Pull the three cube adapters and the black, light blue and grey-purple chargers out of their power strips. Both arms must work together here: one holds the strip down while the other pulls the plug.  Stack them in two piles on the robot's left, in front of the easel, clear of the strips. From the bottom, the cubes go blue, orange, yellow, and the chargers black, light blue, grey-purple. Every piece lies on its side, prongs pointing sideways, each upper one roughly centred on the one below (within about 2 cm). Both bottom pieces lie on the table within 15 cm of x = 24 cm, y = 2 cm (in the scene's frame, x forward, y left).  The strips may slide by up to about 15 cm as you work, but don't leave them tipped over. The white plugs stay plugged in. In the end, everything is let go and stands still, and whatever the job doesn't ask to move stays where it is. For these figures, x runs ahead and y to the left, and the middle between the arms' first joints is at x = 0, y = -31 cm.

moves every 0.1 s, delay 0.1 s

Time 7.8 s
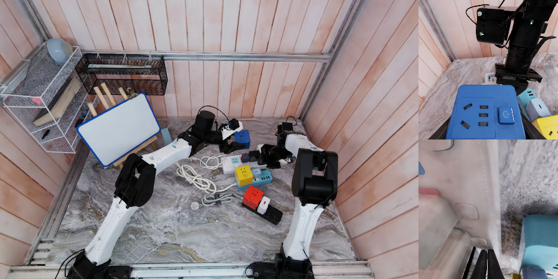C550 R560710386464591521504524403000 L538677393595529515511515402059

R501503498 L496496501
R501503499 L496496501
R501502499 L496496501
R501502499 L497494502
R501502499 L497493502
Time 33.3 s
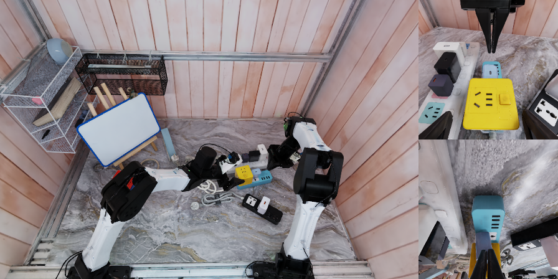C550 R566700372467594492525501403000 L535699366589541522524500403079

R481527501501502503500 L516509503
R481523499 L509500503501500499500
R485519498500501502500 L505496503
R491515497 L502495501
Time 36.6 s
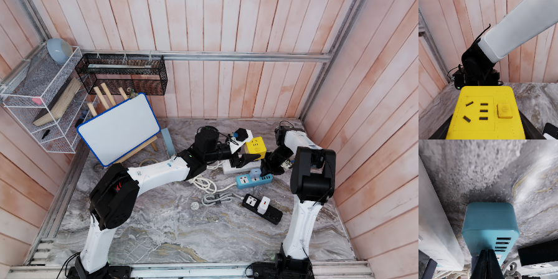C550 R560710371465594492524501403000 L543655364597514521519514403059

R496500497498500503500 L465541486481495524490
R496503496497500502500 L473524491489497515490
R498503496497500501500 L483503497496498506490
R498504495497500501500 L487493499
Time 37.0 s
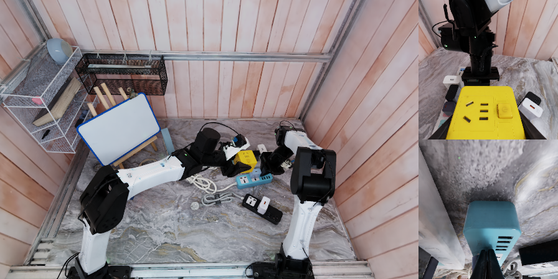C550 R560710372465593493524502403000 L536669360589541519522499402059

R498504495497500501500 L489487500
R498504495497500501500 L490485501503499498490
R499504495497500501500 L493484501503499498490
R499504495497500501500 L496488501503500498490
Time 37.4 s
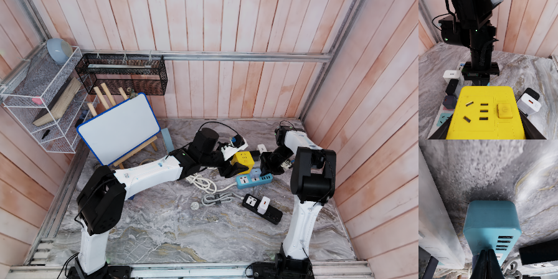C550 R559710371465593493524502403000 L534667360589541520523499403059

R499504496 L500495500
R499504496
R499504497 L501503500
R499504497 L501502500
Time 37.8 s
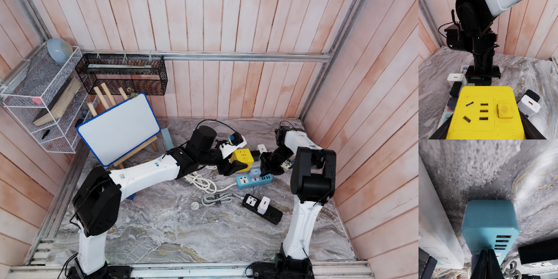C550 R559710371464593492524501403000 L533665360589540521523500403059

R499504498 L501502500
R500503498
R500503499
R500503499
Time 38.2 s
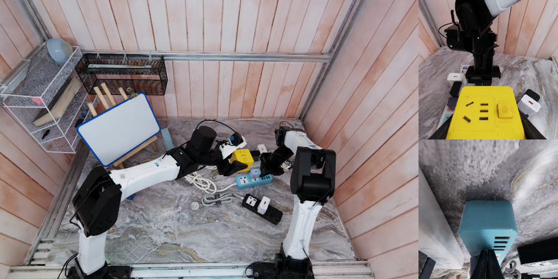C550 R559710371464593491524500403000 L533665360589540521523500403059

R500503499
R500503499 L501502500
R500503499 L501502500
R500502499 L501502500
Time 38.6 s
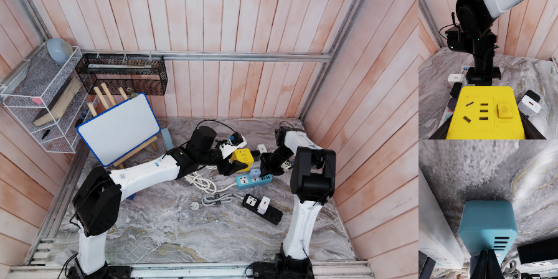C550 R559710371464593491524500403000 L533665360589540521522501403059

R500502499 L501502500
R500502499 L501502500
R500502499 L501502500
R500502499 L501502500
R500502499 L485508494498503506490
R500502499 L470514489496506512490
R500502499 L441517480495510521490
R500502499 L418513472494514527490
R502489496498500500500 L403503468496516529490
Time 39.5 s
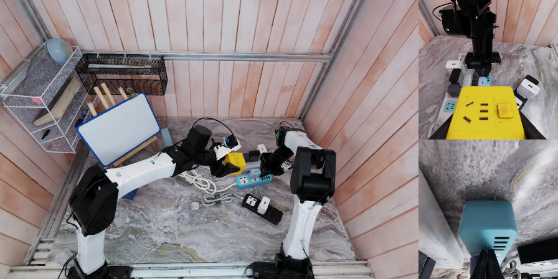C550 R559710371464593491524500403000 L524670360585551515518500402059

R503476493497500500500 L398500464496518530490
R507455490495499501500 L397504461495518532490
R510435490496499501500 L396506459494519534490
R519428512508500501500 L394506457494519535490
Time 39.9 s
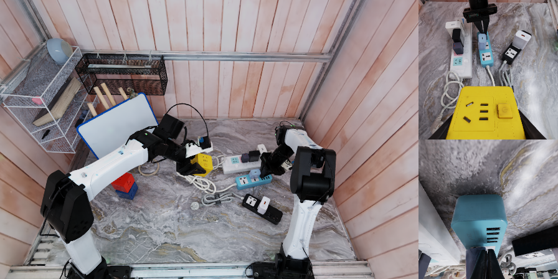C550 R559706369463592486524495403000 L494670357569572507507503400059

R528431527518502502500 L391505457495519537490
R537454549531505502500 L389503462496518540490
R541475566541506501500 L389501468498517543490
R529496548532505499500 L390499479500516548490
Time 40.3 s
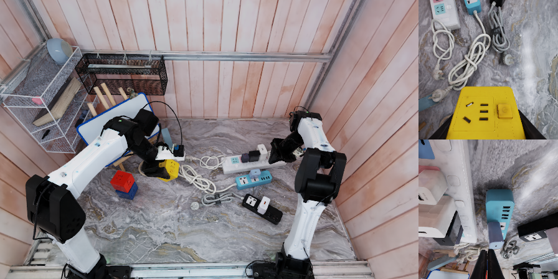C550 R570694380461592504518512402000 L459672353538593500492503400059

R516504528521502498500 L391498487502515551490
R506493514513500498500 L397499497505513552490
R502482509510499498500 L401501504507511552490
R502477510510499498500 L428511497502507536490
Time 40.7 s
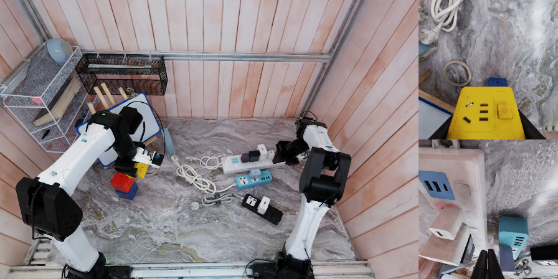C550 R574701382461591512515519403000 L435674356500600506481506402059

R502477509510499498500 L453520489498503520490
R502477509510499498500 L475514487496501509490
R502477509510499498500 L486504488497501505490
R502477509510499498500 L492495489498501504490
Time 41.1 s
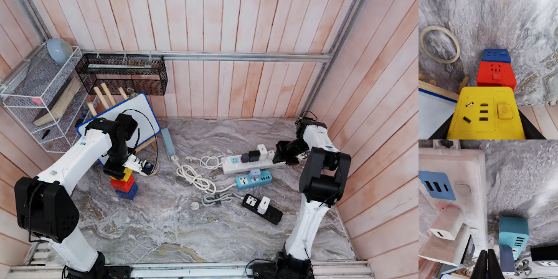C550 R574701382461591512515519403000 L422680357482598508476504403059

R502476509510499498500 L492494487497501504490
R502477508509499499500 L492494484496500505490
R501480506507500499500 L492494484496500505490
R501488504505500499500 L492495484495500504490
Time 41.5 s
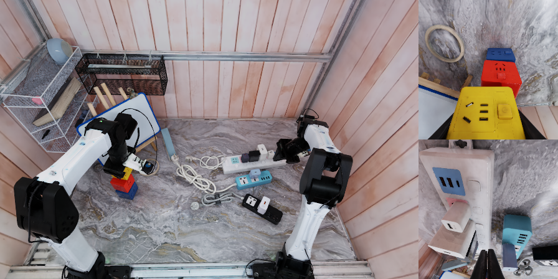C550 R574697384462591516516524404000 L422680358482598510476506403059

R501495503 L494498485495500503490
L497501488495500502490
L498502493497500501490
L500501497
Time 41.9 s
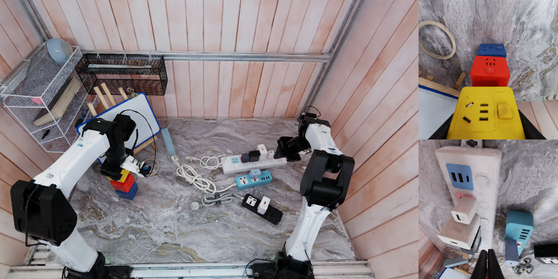C550 R574695384462591519516527405000 L420679354479597507476502403059

hold
hold
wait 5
L503505505501504498490
L505511508501508496490
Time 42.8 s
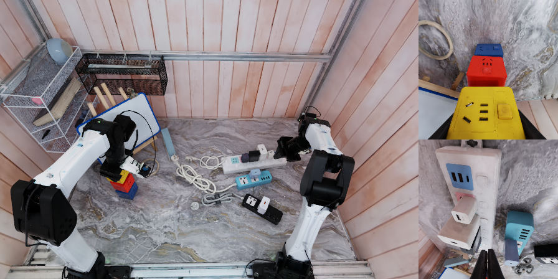C550 R574695384462591519516527405000 L420679353478597506476501403059

L504513508501507496490
L503512507501504496490
L502509506501501497490
L501508505
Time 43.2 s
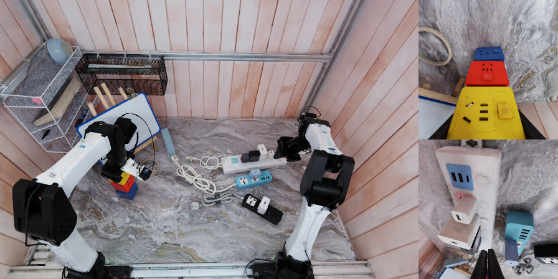C550 R574695384462591519516527405000 L420682354480598506471500404059

L501506504
L501504502
L501504503
L501504503
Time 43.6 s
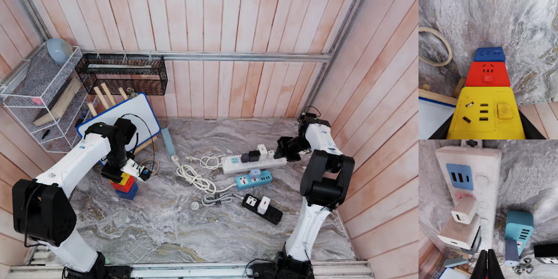C550 R574695384462591519516527405000 L420683354480598507470501404059

L501504503
L501504503
L501504502499500499522
L502504502499500499522
L504491496497500499517
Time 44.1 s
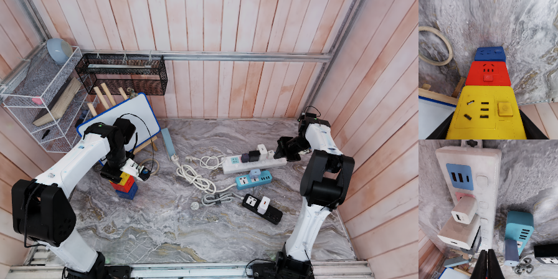C550 R574695384462591519516527405000 L420683355481598508471502404080

L505479488494499500500
L528469482492498494491
L551465478491496488491
L580477482489495478483
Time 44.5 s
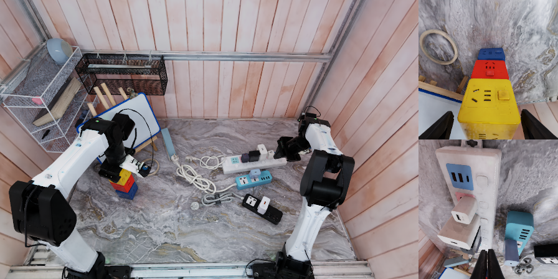C550 R574695384462591519516527405000 L424676354485599507471503404074

L597490487488493471488
L602500502487490465490
L604503515487487462500
L603501532490485458500
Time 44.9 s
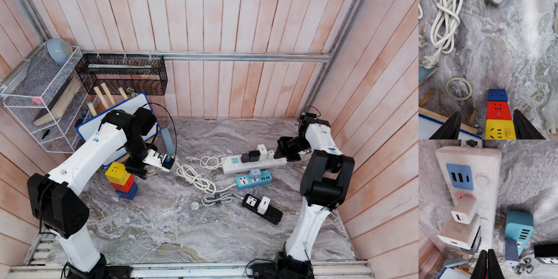C550 R574695384462591519516527405000 L455674354517599498475502403057

L604499541493484456500
L603497545495485455500
L604494546496485455500
L603493547497485455500
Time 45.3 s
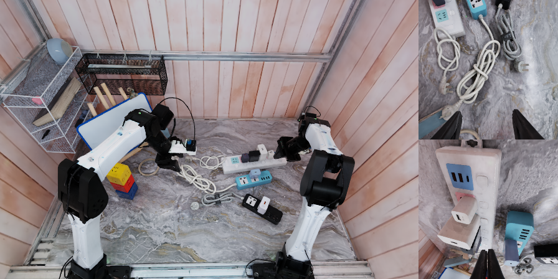C550 R574695384462591519516527405000 L479677364549587496490501401057

L601492546497485455500
L598494545499486456500
L597496545501486457500
L593498545504487461500
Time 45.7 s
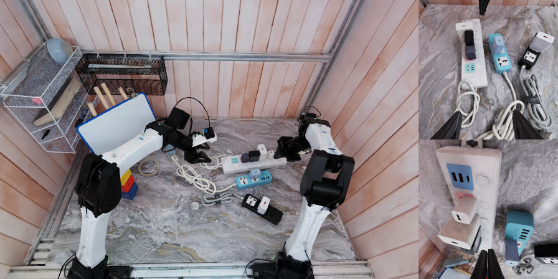C550 R574694384462591519516527405000 L506680376579562504506500400057

L589497543507487464500
L581503536507490472500
L574506531507492479500
L560504523507495487500
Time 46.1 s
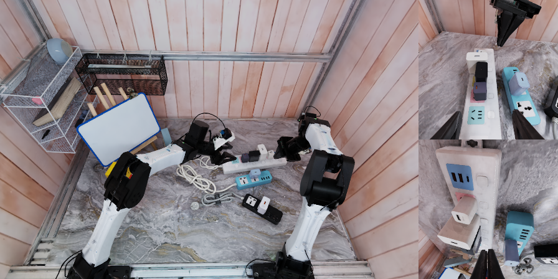C550 R574695384462591519516527405000 L534692387592537513515497401057

L548505515506497492500
L529499510505497495500
L517496508504497497500
L508495506503497498500
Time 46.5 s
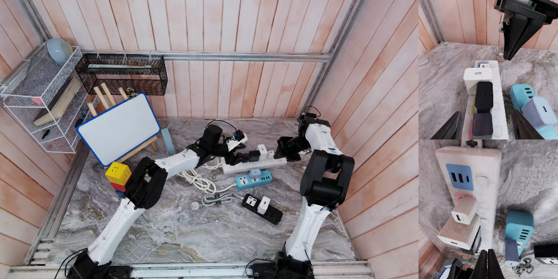C550 R574695384462591519516526405000 L544694389593533514515499401057

L507494506503497497500
L507497505502497498500
L507497505502497498500
L507497504502498498500
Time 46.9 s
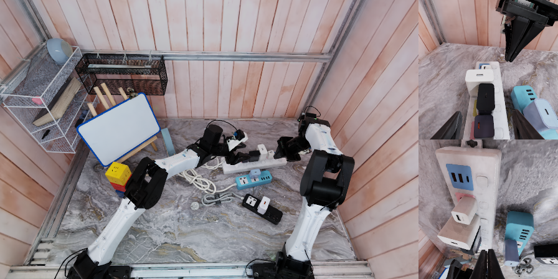C550 R574695384462591519516526405000 L545693390593532516517500401057

L506498501
L504499499
L502499499
hold
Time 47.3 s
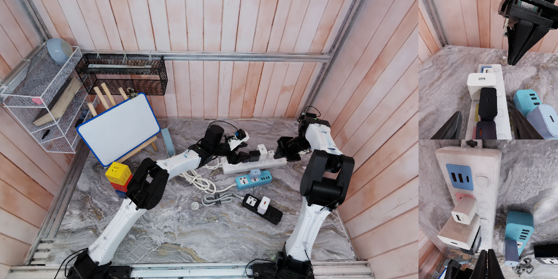C550 R574695384462591519516526405000 L546693390594530518518501402057

hold
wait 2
R500504502 L505509502
R500508504501501500500 L511517503
R498516508 L516525503498501501500
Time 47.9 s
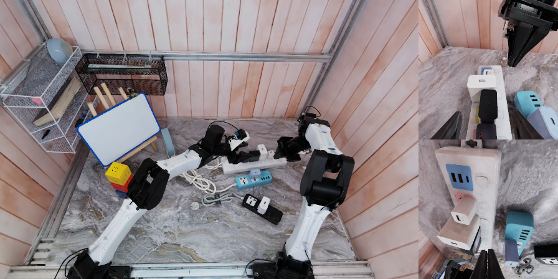C550 R574695384462591519516526405000 L548694392594529518518502402057

R496521511502502500500 L519531501497501502500
R491529512 L518527499496501503500
R487534513500502500500 L516521498496501504500
R487530510 L509510498497500503500
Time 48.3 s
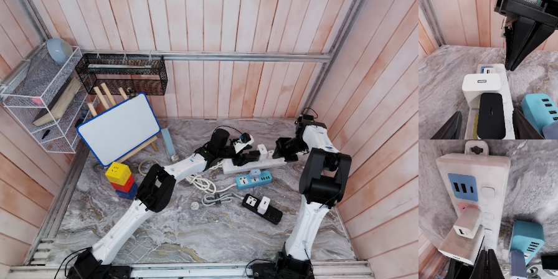C550 R573702388463590521515528405000 L554701393594529517517502401057

R490525506499501500500 L504503498499500502500
R494519502 L500503498
R497516500 L499502499
R498516495498500500500 L499502499
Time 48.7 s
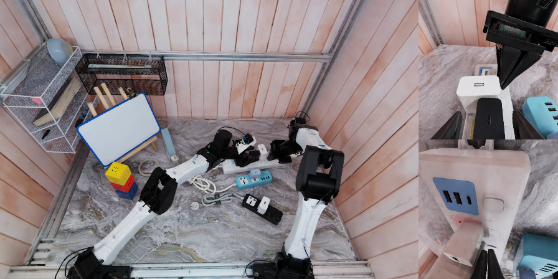C550 R571708391463590521514528405000 L555702393594529517517502401057

R498517492496499500500 L499502499
R498518490495499499500 L499502498
R499518490495500499500 L499501499
R500520488494500498500
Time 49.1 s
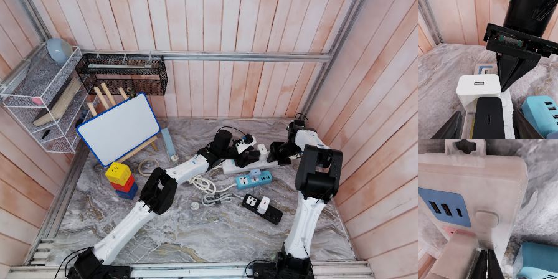C550 R571710390463591520514526404000 L555702393594530517517501401057

R500526485492500498500
R504542477488500495500 L500497500500500499460
R507558469483500492500 L501494500501500499460
R510572460478500490500 L501493500501500498474
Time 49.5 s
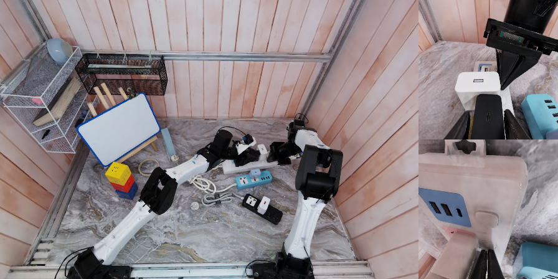C550 R571710390463591520514526404000 L555703392594531516516501401028

R513587451473500487500 L501492501501500498485
R516599440469499485500 L503473502505501494485
R520609432466498482500 L505454503509502490485
R523618422462498479500 L507430502514503486490
R525630411457497476500 L508407502518503481490
R525630411457497477500 L508384500525502476490
R525629412458497477500 L508362499531501472490
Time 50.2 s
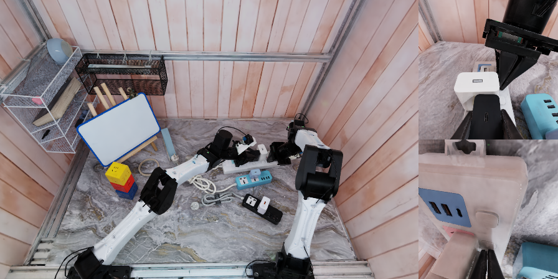C550 R571710390463591519514526404000 L555703392594531516516501401028

R526629413459497477500 L507351497529503469490
R526629413459497477500 L506339495527504467490
R525629413459497477500 L505327492534507466490
R525629413459497477500 L504315490542510465490
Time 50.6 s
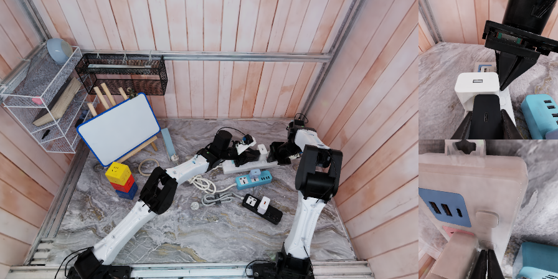C550 R571710390464591519514526404000 L555703392594530516517501401028

R525629413459497477500 L502304486541512462490
R525629413459497477500 L501296483539514459490
R524629412459497478500 L497343479526507473490
R500500500500500500500 L500500500500500500490
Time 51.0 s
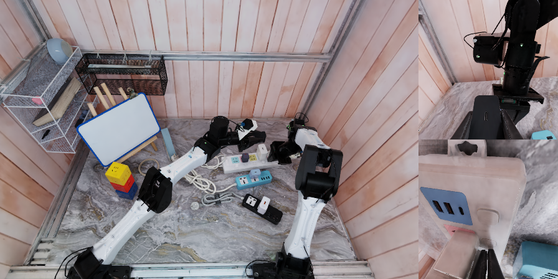C550 R572710390466592519514524404000 L556660393599498514514526404028

R500500500500500500500 L500500500500500500490
R500503499 L501516505
R499503497 L501506502
R500503496 L498490501502500498490
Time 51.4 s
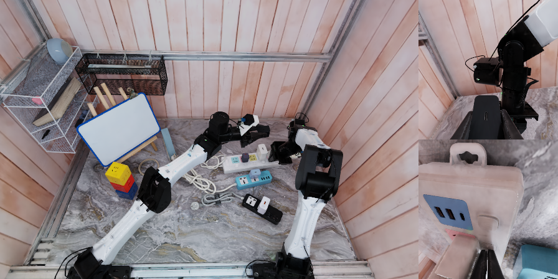C550 R573710391466592520513525404000 L557663392599501513513523404028

R501503496 L497486500503500497490
R500503497 L498493501
R500503497 L498495501
R500503497 L498489500503500498490
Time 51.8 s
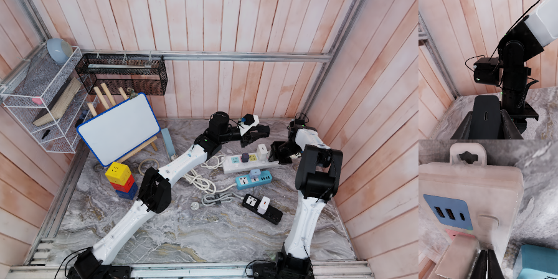C550 R573710391466592519513525404000 L557662392599500513513524404028

R501503497 L498490500503500498490
R500503497 L489486492504500499490
R500503497 L480484485505500500490
R500502497 L461488470502501507490
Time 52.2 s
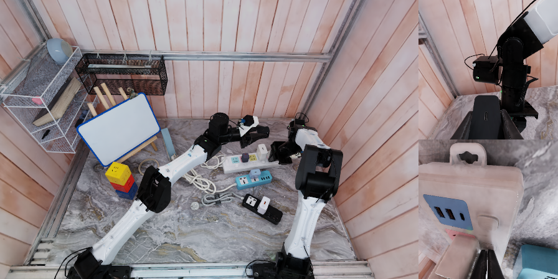C550 R573710391466592519513525404000 L556669390599505513512520403028

R501502497 L447475461504501509490
R500492493497500500500 L434476453503502514490
R498481489495500500500 L429483450501502517490
R497459486494500501500 L426499447497503520490
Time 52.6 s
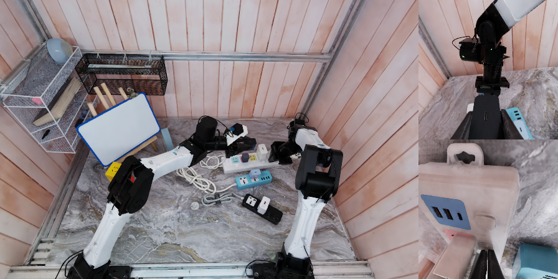C550 R573710389467593517514523404000 L540666378598518513509520402028

R496439488496500502500 L426516443493504523490
R490430473491495505500 L425526440491504526490
R483429454485491508500 L423528438490505527490
R479456443482488509500 L422525436490505527490
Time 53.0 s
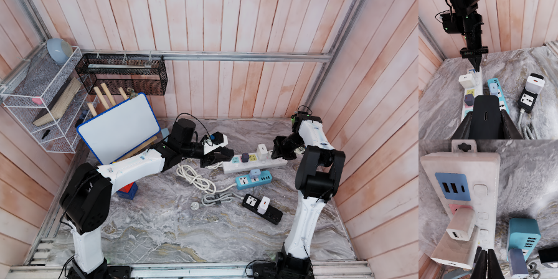C550 R573695385466594506515512402000 L514665360591540510504517402028

R478482441481487509500 L420523435490505526490
R483504464490491506500 L418524434490505527490
R489513489500495504500 L418526433489505528490
R492505501505498502500 L417527432489505528490
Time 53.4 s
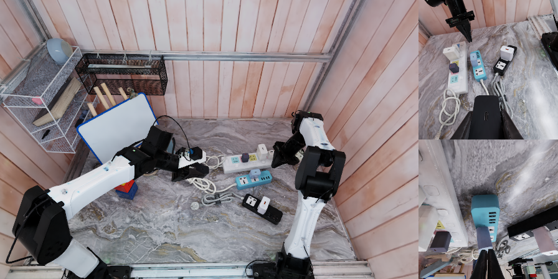C550 R569696372461591486523495403000 L494665346582556507498515401028

R494497503506499502500 L416528429488506529490
R494491504506499502500 L414529428488506530490
R494490503505499502500 L413528428488507531490
R494489503505499502500 L410534436489507536490
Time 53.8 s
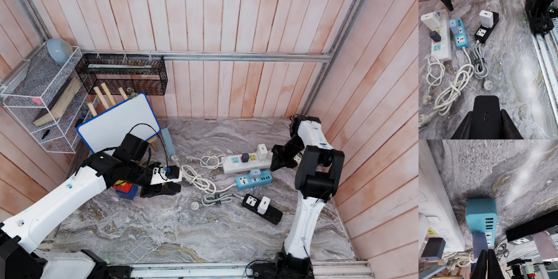C550 R569699371461591485523494403000 L468668328564576504493512401028

R494489503505499502500 L408539443491508540490
R494489503506499502500 L409547460494507546490
R494489503506499502500 L410551473497505550490
R495489503505499502500 L417553490501504551490
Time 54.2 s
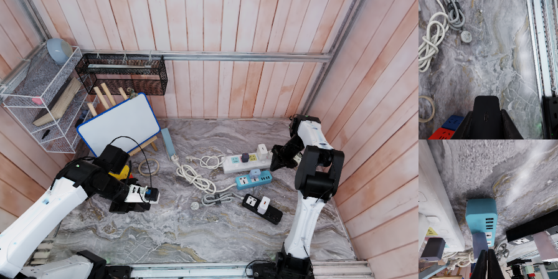C550 R568699371461591485524494403000 L443678320531595504486509401028

R496488504505499502500 L421553502504502551490
R498490503504500501500 L429553508505502546490
R499494503503500501500 L437552511506502541490
R500497502 L453547500499502528490
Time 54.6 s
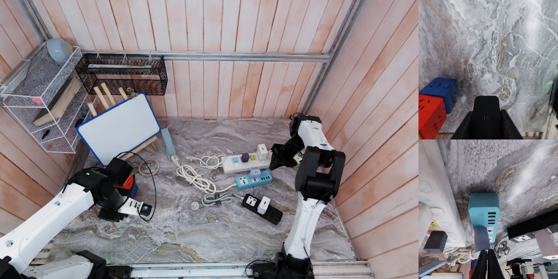C550 R567697371460591488524498403000 L426693322493599510482509402028

L468541488493502516490
L481525486493501508490
L487514486493501505490
L491507487494501504490
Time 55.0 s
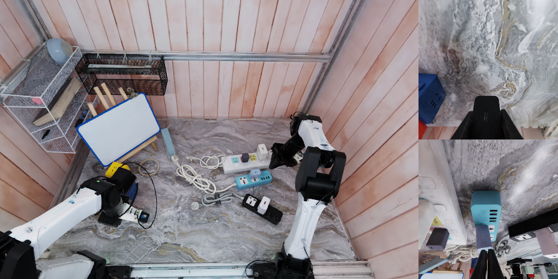C550 R567696372459591489524499403000 L418704323478597511479507402028

L491505486493500504490
L491505484492500504490
L491506483492500504490
L491506483492500504490
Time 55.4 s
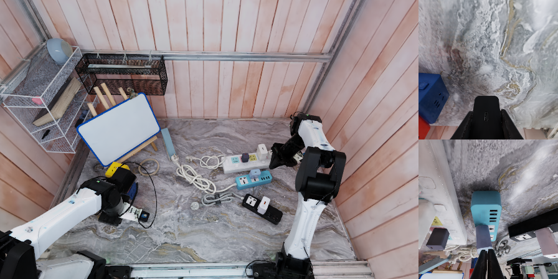C550 R567696372459591489524499403000 L418704323478597512479507402028

L493504485493500503490
L495502490495500502490
L498500495
L499500497
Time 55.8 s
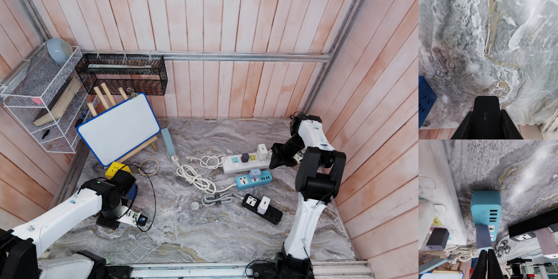C550 R567696372459591489524499403000 L416705320475597506479501402028

hold
hold
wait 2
L502509505503499500490
L504518510505497500490
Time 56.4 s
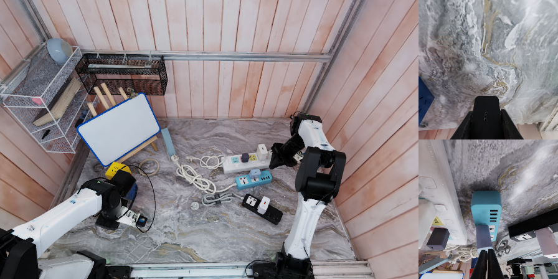C550 R567696372459591489524500403000 L416706319475597505479500402028

L505524511505497501490
L506524512506497500490
L506519511506498500490
L505515509505499499490
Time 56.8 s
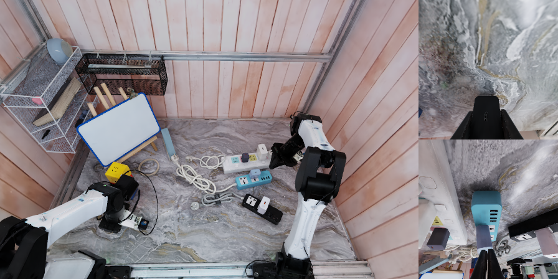C550 R567696372459591489524500403000 L415713319473596504481498402028

L504509507504499499490
L503504504502499499490
L503504503
L503504504
L503505504
L503504504
L504504504502500499521
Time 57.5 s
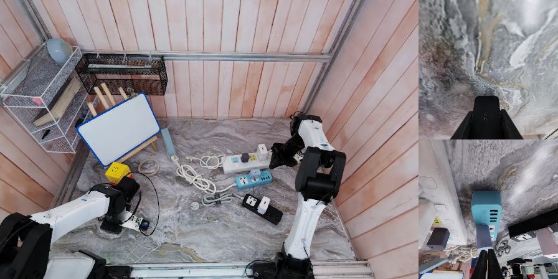C550 R567696372459591489524500403000 L416715319472596504481498402028

L504504504502500499521
L504491497500499500517
L505475490497498501500
L519456484495497496500
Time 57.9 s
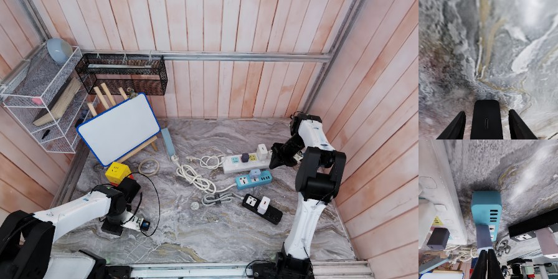C550 R567696372459591489524500403000 L416715318472596503481497402048

L532443481494495491500
L555439480493494480507
L570441476490493472507
L586449490491493465506
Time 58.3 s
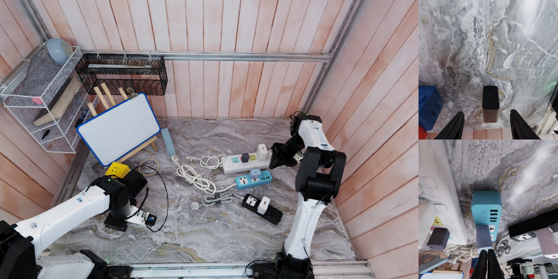C550 R567696372459591489524500403000 L428700318483598504481501402053

L595456505494492460500
L599469525497490459500
L602477540500489458500
L602480549503489457500
